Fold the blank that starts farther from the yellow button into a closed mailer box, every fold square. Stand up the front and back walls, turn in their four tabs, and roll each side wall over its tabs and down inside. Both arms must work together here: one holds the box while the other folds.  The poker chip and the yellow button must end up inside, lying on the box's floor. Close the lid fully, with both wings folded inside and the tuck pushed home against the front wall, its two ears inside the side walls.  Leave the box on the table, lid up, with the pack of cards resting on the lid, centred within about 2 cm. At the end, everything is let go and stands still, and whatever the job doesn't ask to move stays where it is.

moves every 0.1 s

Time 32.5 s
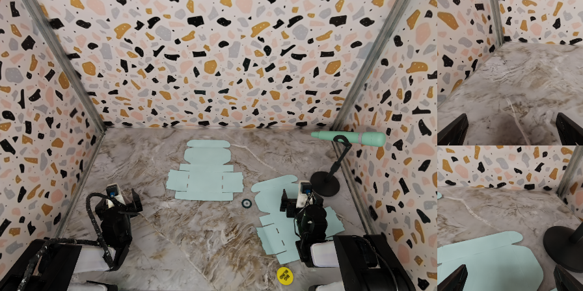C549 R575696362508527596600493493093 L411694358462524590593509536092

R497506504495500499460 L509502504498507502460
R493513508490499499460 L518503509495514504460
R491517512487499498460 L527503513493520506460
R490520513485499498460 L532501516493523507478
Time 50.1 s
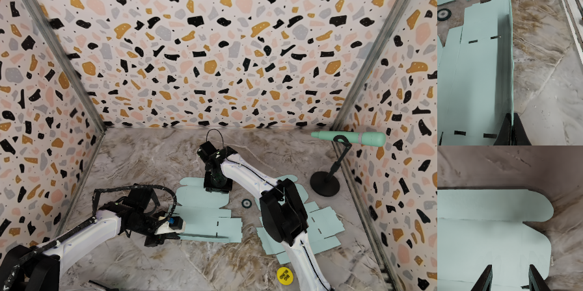C549 R500710368494599511599507491039 L469702322570572495492501400001

R511517492507501491500 L503526504500500499499
R511505490504500494500 L503525503
R509497492503500496500 L503517504
R506495495503500497500 L502512501497500499499
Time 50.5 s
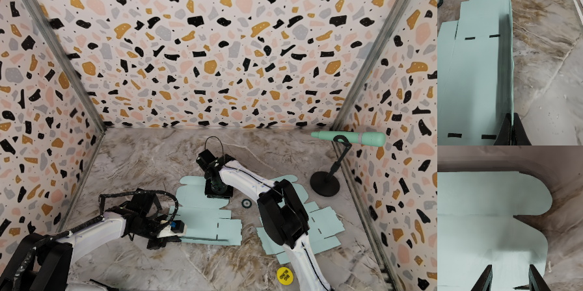C549 R502714365498599513600503492039 L469709322569572495492501400001

R505497496502500497500 L501510498495500500499
R505500495501500496500 L500511494493500500499
R505500494501500496500 L500511492492500500499
R505500494501500496500 L500511491491500500499
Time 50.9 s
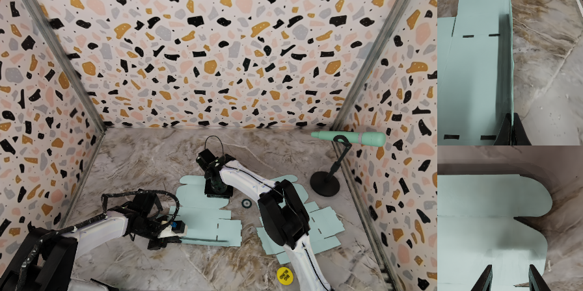C549 R502713366498599514600503492039 L469711322569572493492498400001

R505500494501500496500 L500510491491501500499
R505500495 L500508494492500500499
R504499498 L501506496493500500499
R503499499 L501504497494500499499
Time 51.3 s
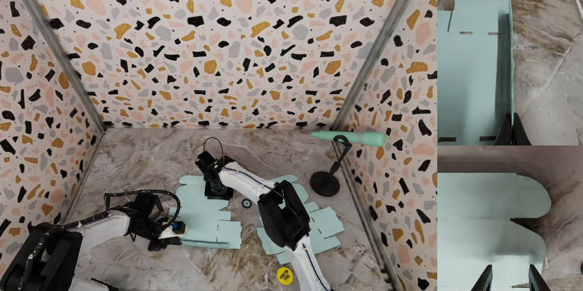C549 R503713364501599515600500492039 L469713321569572490492494401001

R502499500 L501503498495500500499
L501503498495500500499
L501503498496500500499
L500503498496500500499
L500503498496500500499
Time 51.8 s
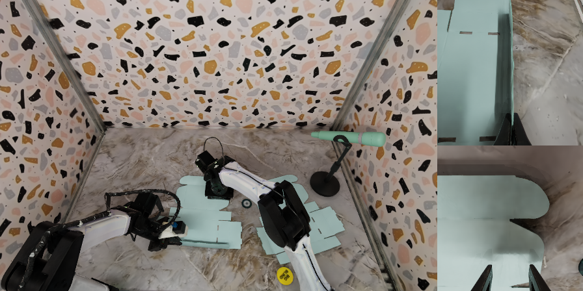C549 R503713364502599515600500492039 L469713321569572489492493401001

L500503498496500500499
L500503497497500501499
L499503497
L499503497
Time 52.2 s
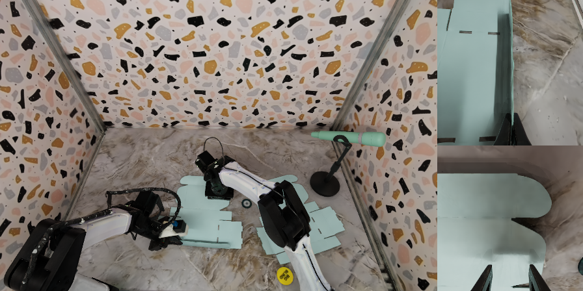C549 R503713364502599515600500492039 L469713321569571488491492401001

L498503498
R503494499498500501500 L498503498
R506488497496499502500 L498503498
R503480500495499509500 L497498495
R498473506496499517500 L497493494498500502499
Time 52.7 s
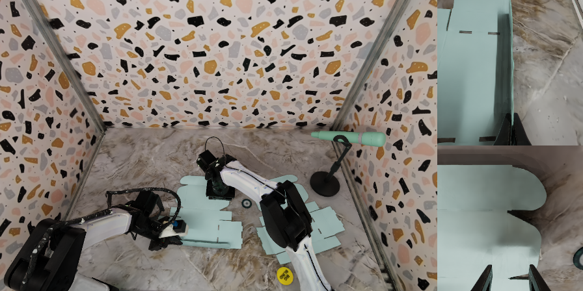C549 R505711363499599512600502492039 L469713321569571488491491401001

R500474509495500522500 L497484495500500502499
R502479508495500524500 L497475497503500502499
R502487504493499524500 L499467502507500501499
R500493502493498523500 L500465505509500500499
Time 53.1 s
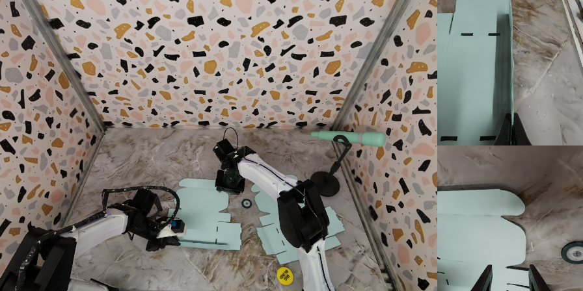C549 R509704365480598508597521486039 L468708319568572488492491401001

R494495502495497519500 L500473505507499500499
R494493502496497520500 L500479505506500499499
R495490502496497522500 L501481507507500499499
R495491503497498518500 L502483508507500499499
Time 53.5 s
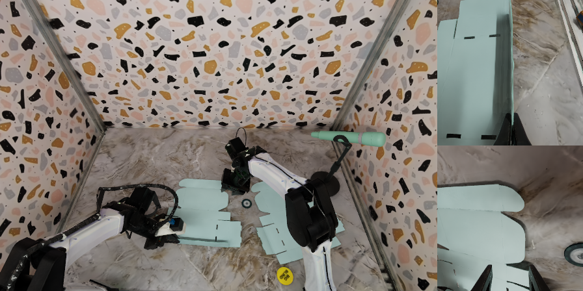C549 R511703365465594502592535483039 L468704319568572490492493401001

R497489505497498518500 L502484508507500499499
R495490504498498518500 L502487507506500499499
R495491502497497518500 L501488506506500499499
R499493503498498514500 L501489506506500499499
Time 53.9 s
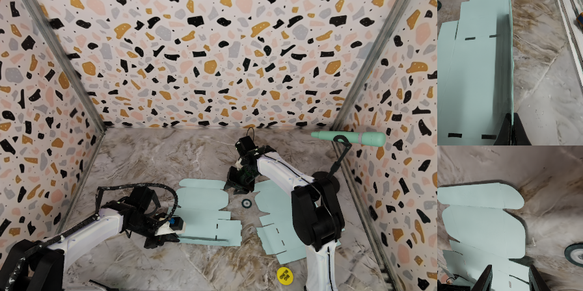C549 R512702366454589500587545480039 L468703320568572490492494400001

R499494505500499510500 L501489506506500499499
R499496503501499507500 L502490506505500499499
R499497503501499506500 L501494505503500500499
R498496504501499506500 L501498502
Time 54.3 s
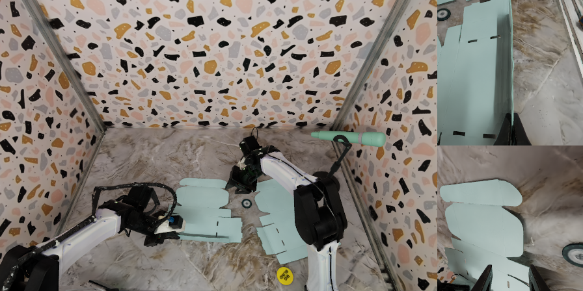C549 R514702366451587499585547478039 L469700321569572494492499400001

R497496504501498505500
R496496503501498505500
R495496503502498505500
R495497503501498505500
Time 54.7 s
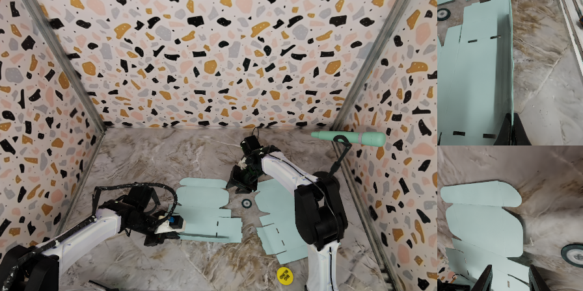C549 R514701366451587500585548478039 L469700321569572494492499400001

R495497503501498505500
R496497503501498504500
R497498503501499503500
R498499502
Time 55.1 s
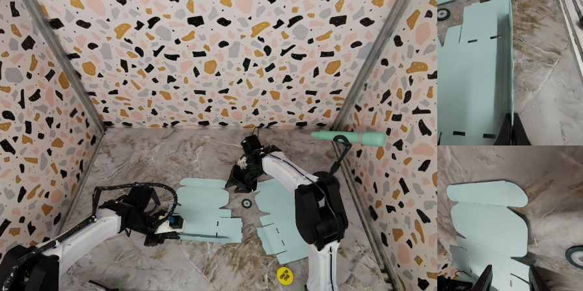C549 R513701367448585500583551480039 L469700321569572494492499400001

hold
hold
hold
hold
R499506504503500500500
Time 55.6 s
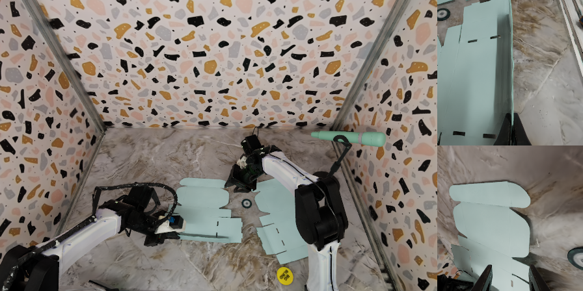C549 R513700367447585500583552481039 L469700321569572494492499400001

R498511507506500501500
R498521504507500501500
R499527500506500500500
R499527497505500499500
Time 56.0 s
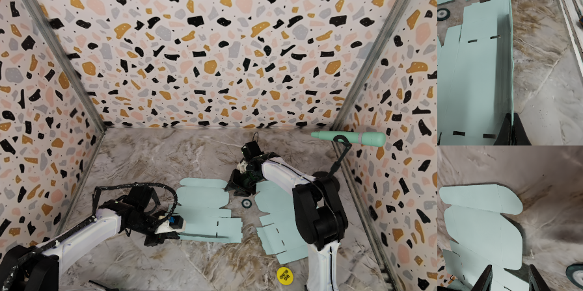C549 R513708366446584502583553482039 L469700321569572494492499400001

R498524497505501499500
R498519497503501499500
R499515496501501498500
R494507499
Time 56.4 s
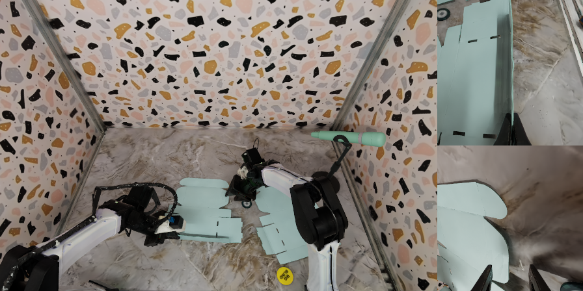C549 R513713365446584504582554482039 L469700321569572494492499400001

R490505499500502498500
R485505499499502498500
R481505500499502498500
R483504501
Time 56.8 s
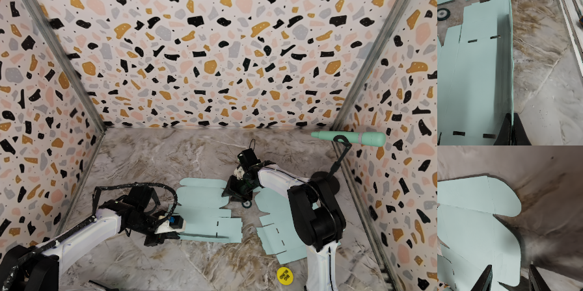C549 R509712364446584504582554483039 L469700321569572494492499400001

R485504502500501497500
R491503501498501496500
R495500501497501496500
R498499500496502492500
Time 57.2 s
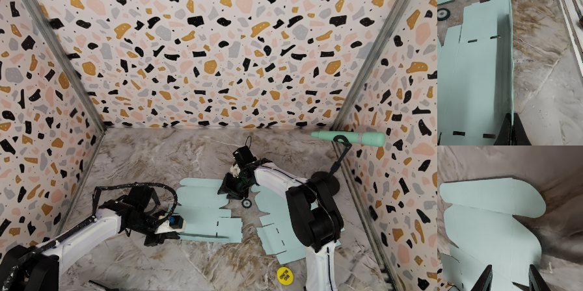C549 R506709366445584505582555484039 L469700321569572494492499400001

R500501499495502489500
R501506496495501482500
R504511492493499476500
R506515490493498472500
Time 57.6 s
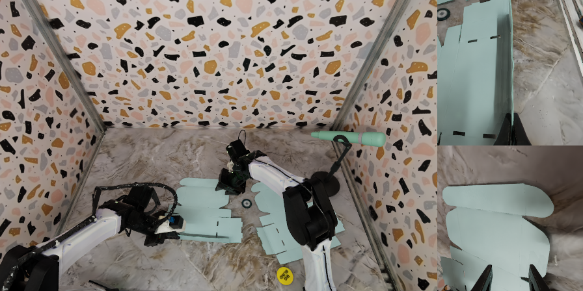C549 R504706367455589504588545485039 L469700321569572494492499400001

R508516489493498470500
R510515488493498468500
R512514488494497467500
R509515495500499471500
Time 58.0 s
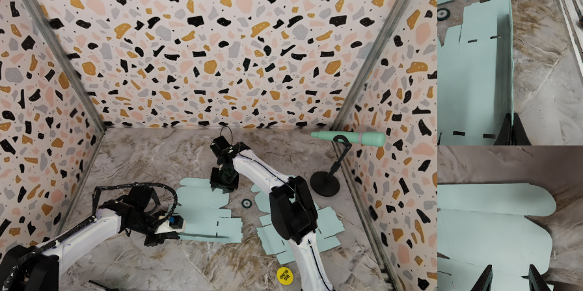C549 R501706367476597500596524489039 L469700321569572494492499400001

R507517501505500475500
R507518504509502480500 L501506503502500499499
R506517507511503485500 L503513507503500498499
R505516508512503489500 L502523505
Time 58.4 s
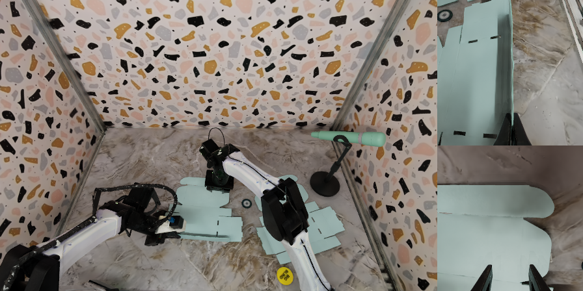C549 R501708368490599507599510492039 L469701322569572495492501400001

R504515508512503491500 L502530502499500499499
R502508509512503493500 L501529500
R502502504509503495500 L501522499497500499499
R504499498506502495500 L501515497496500499499
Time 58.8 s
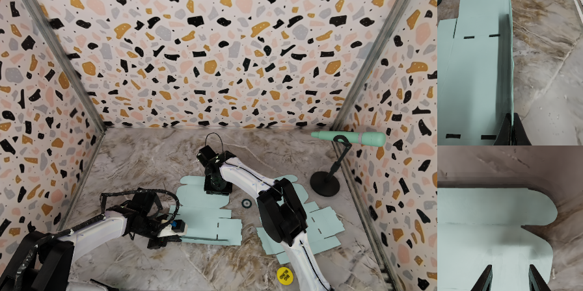C549 R501713369495599513600506492039 L469709322569572494492499400001

R507498493504502495500 L500511495495500499499
R507497492503501496500 L500511493494500499499
R506496492502501496500 L499510491493500499499
R506496493502501496500 L499511490492501500499
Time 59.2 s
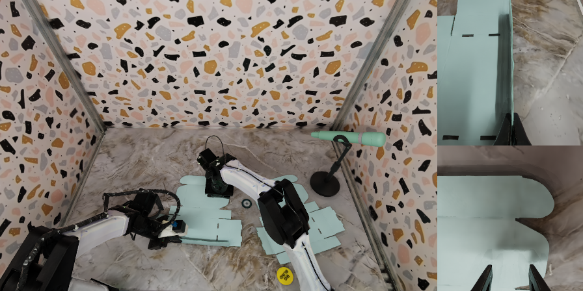C549 R502714366497599513600504492039 L469711322568573492492497400001

R505497493502501496500 L500509490492501499499
R505498494502501496500 L500508492493501499499
R504496497502502496500 L501506494494500499499
R503496499503502497500 L501505495494500499499
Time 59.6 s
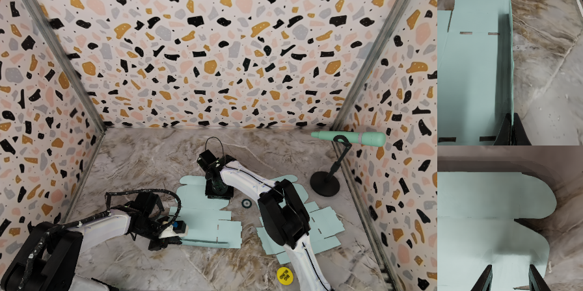C549 R503714365497599512600504493039 L469713321568572490492494401001

R504495499503502497500 L500504496495500499499
R504495499503502497500 L500504496496500499499
R503496499502501497500 L499503497496500500499
R503498500502501497500 L499503497496500500499
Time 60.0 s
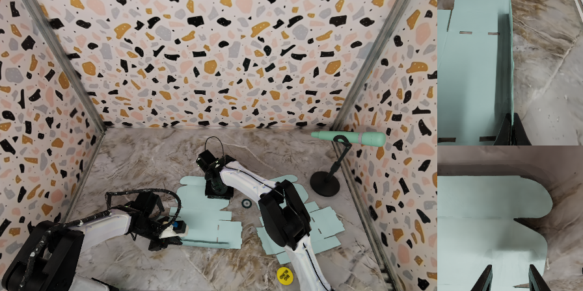C549 R503713365499599514600502492039 L469713321569572489492493401001

R503500499 L499503497496500500499
R502500499 L499503497497500500499
R502500499 L499503497
L499503497
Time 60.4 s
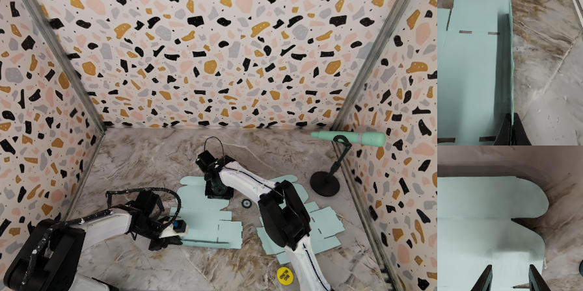C549 R503713365501599515600500491039 L469713321569571488492491401001

L499503497
L499503497
L499503497
L499503497
R502494499498499501500 L499503497
R506487497496499502500 L499503497
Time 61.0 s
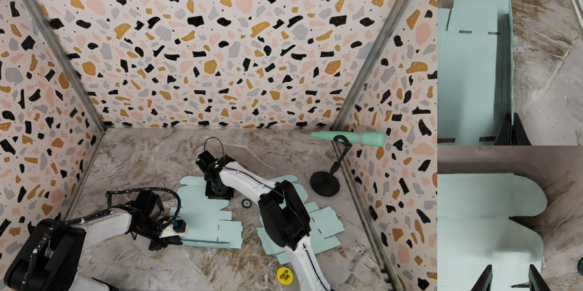C549 R504713364502599514600500491039 L469713321569571488492491401001

R503479501495499509500 L498498495
R498472506496498517500 L497493493498500502499
R499472510496500522500 L497484495501500502499
R502476509495500524500 L497475497503500502499
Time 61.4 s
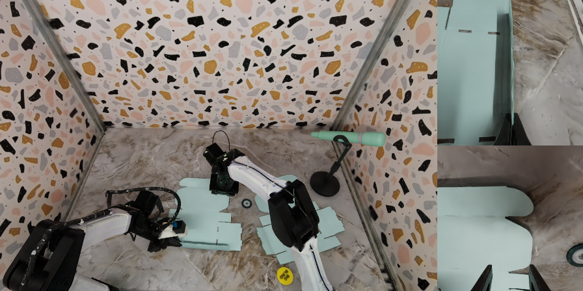C549 R506706365489599511599512489039 L469712319568572486492488401001

R502485504493499524500 L499467503507500501499
R501492501492498523500 L501465507509501500499
R497497500494497519500 L501473506508500500499
R496495500495498520500 L501478506508500500499
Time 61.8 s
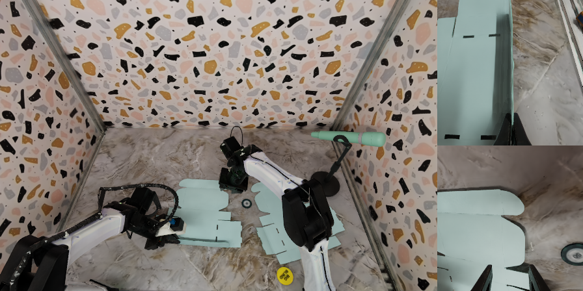C549 R510703366473596505595528485039 L468705319569572489492492401001

R496492501495498522500 L502481508509500500499
R499489503495498523500 L502483509508500499499
R499488505495499522500 L502485510508500499499
R497489503496498520500 L502488508507500499499
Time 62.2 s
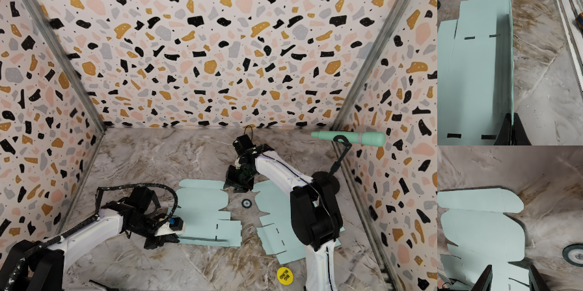C549 R512701367457590501589542481039 L468703319569572490492493401001

R496492501498498515500 L502488508507500499499
R497495500499498511500 L502488508507500499499
R500496502500499508500 L502488508507500499499
R501497503500499506500 L502490507506500500499
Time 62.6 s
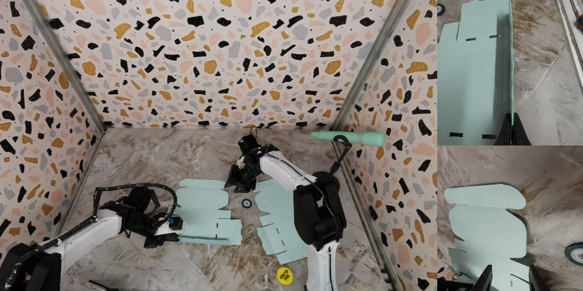C549 R513700366451587500585547479039 L468701320569572492492497400001

R500498503501499506500 L501494505504500500499
R498498502501498505500 L501498503
R497498502501498505500
R496497502501498505500
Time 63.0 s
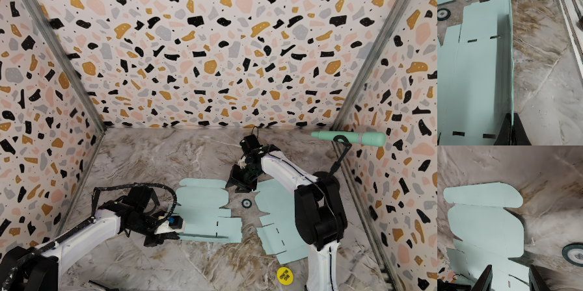C549 R514701367451587500585548479039 L469700321569572494492499400001

R496497502501498505500
R497497502501498504500
R498499501500499503500
hold
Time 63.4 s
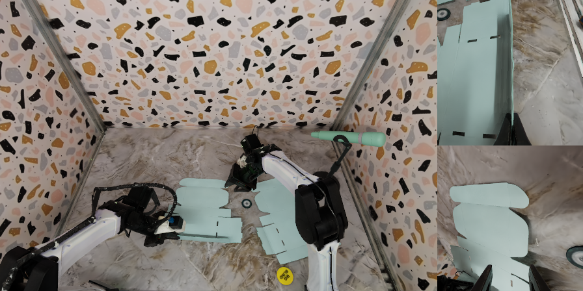C549 R513700367448585500584551480039 L469700321569572494492499400001

hold
hold
hold
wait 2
R499506503502500500500
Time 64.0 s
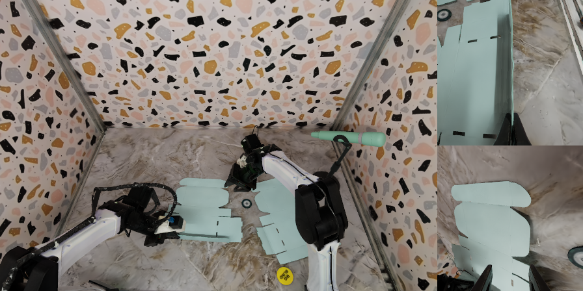C549 R513700367447585500583552481039 L469700321569572494492500400001

R497511506505500501500
R497521504505500501500
R498526501505500500500
R497527499504500500500
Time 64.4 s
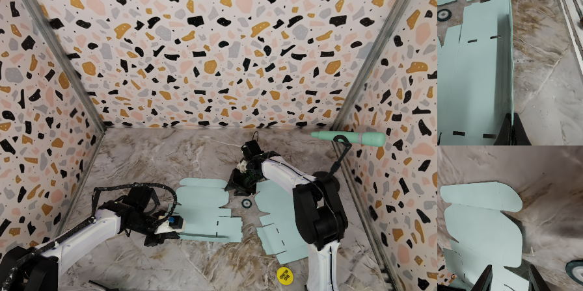C549 R513707366447585501583553481039 L469700322569572494492500400001

R496527499503500500500
R496521499502500499500
R497518498500500499500
R493513499499501498500
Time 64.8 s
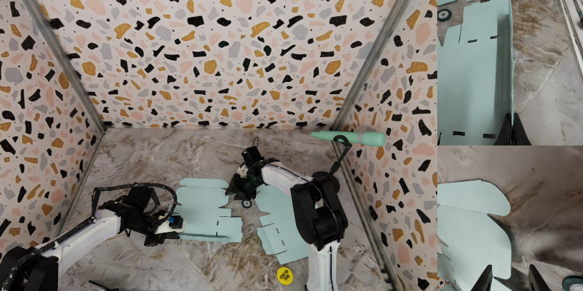C549 R513712365446584502583553482039 L469700322569572494492500400001

R489511499499502498500
R482510500498502498500
R478510501498502497500
R479507501498502497500
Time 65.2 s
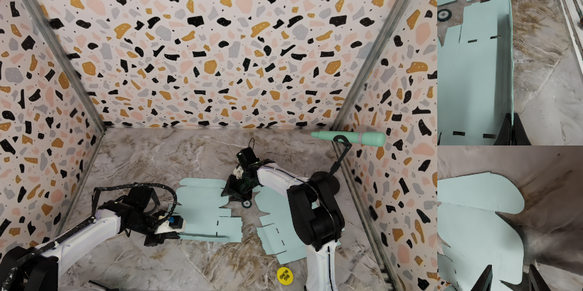C549 R508712364446584501583554482039 L469700322569572494492500400001

R481503503498501497500
R484498505498502497500
R485496506498502497500
R485497504498502497500
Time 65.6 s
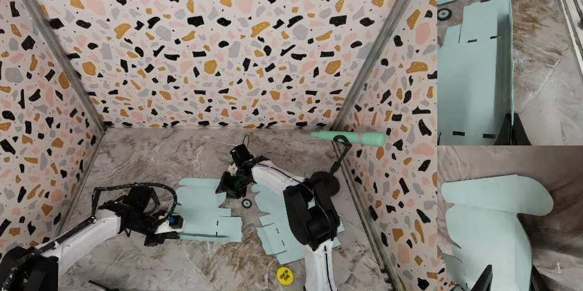C549 R503708366445584503582554483039 L469700322569572494493499400001

R485499503498502497500
R494507498496501488500
R503513495494499480500
R507516494494498474500
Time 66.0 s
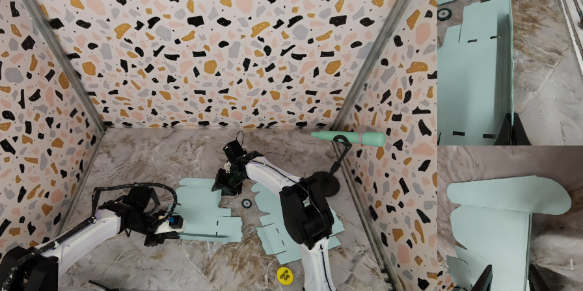C549 R500706367452587501586548483039 L469700322569572494493499400001

R510517493495497471500
R513517491495496469500
R515516491495495468500
R512516500503497472500
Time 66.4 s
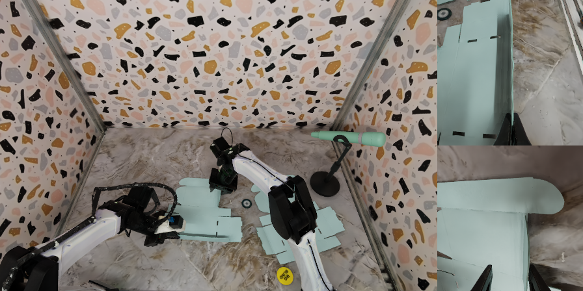C549 R500707367472596498595527486039 L469700322569572494492499400001

R509516509511499475500
R511517507516500477500 L501506503501500499499
R511516507520501479500 L503513506503500498499
R511516499514501483500 L503522505502500498499
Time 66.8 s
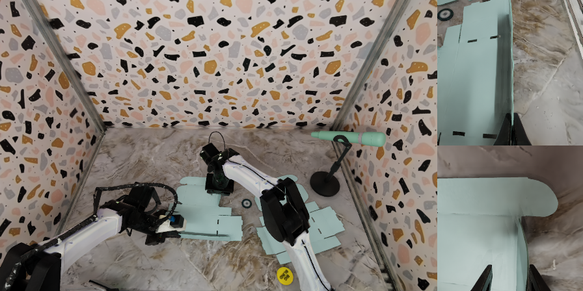C549 R501713366492599507599509492039 L469702323569572495492501400001

R510507496510501488500 L501527500
R505495500508502494500 L501526497498500499499
R503491501507502496500 L501518497
R503492502505502497500 L500514495497500499499
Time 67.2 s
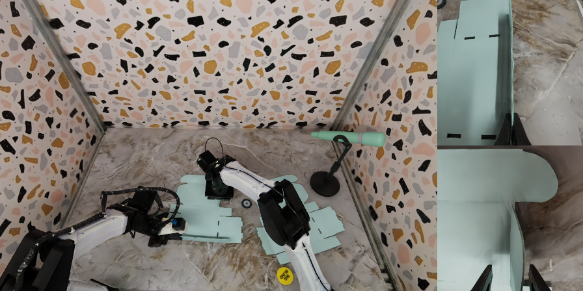C549 R502715364497599511600504493039 L469708324569572495492500400001

R503494503504502497500 L499512491495500499499
R503496502503502497500 L498512488493500500499
R503496501503502496500 L498512486492501500499
R503496502503502497500 L498512485492501500499
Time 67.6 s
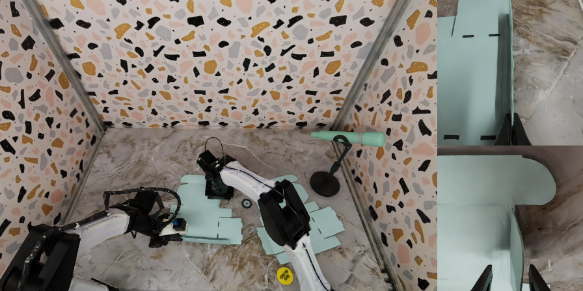C549 R503714364498599512600503493039 L469711323569572492492497400001

R503496501503502497500 L497511485492500500499
R502496500502501498500 L497509488493500500499
R501496500 L498508490493500500499
R501498499 L498507490494500500499
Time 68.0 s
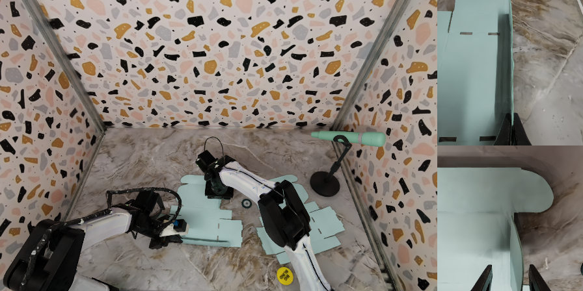C549 R503713365500599515600501492039 L470713322569572489491494401001

L498505491495500500499
L498503492496499500499
L498503492496499500499
L498503492496499500499
L498503492496499500499
L498503492496499500499
L498503493496499500499
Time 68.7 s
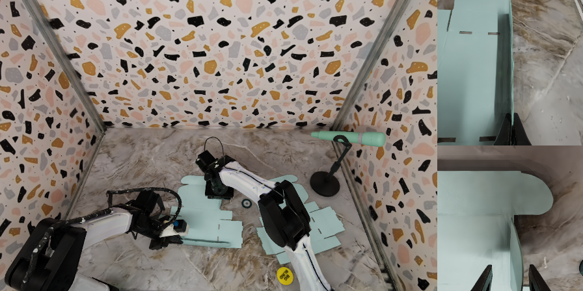C549 R503713365501599514600500491039 L470713322569572488491493401001

L498503494497499501499
L498503495
L497503496
L497503497
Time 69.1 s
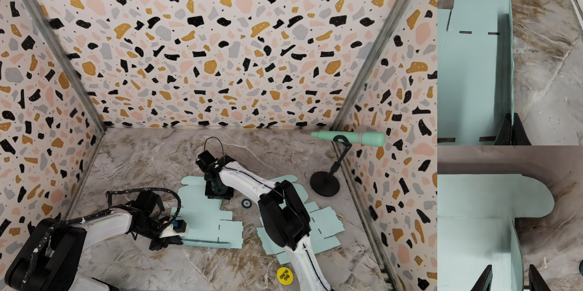C549 R503713365501599514600500491039 L470713321570571488491492401001

L497503497
L497503497
L497503498
R499497506507501500461 L498503502500500501540
R498494512514502499461 L499503506501501500540
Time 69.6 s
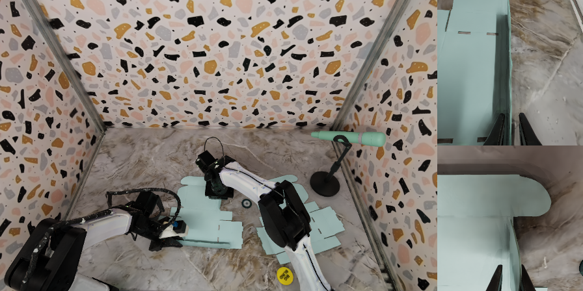C549 R503713364501599516600500492009 L469713320569571487491490401027

R499495505513501498483 L500503514503501499540
R499496498509500498500 L501501523506500497517
R500499499506501499500 L501500526508501496509
R501500500503501500500 L498503528510501498500
